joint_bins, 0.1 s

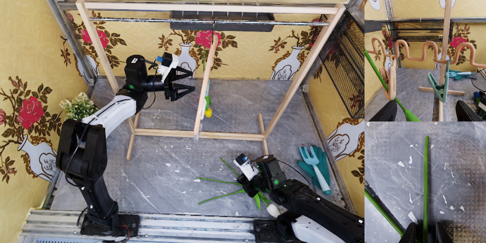R joints 28 55 11 -11 -9 -11, 186 -183 16, 44 38 -82, 65 -76 0, 24. L joints -15 104 78 25 68 2, 412 35 321, 13 -99 -1, -99 -12 -1, 67. Camera -110 37 836, 57 3 -82, 4 -100 -1

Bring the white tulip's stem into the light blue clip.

128 128 128 128 128 128 56 128 128 128 128 128 128 189
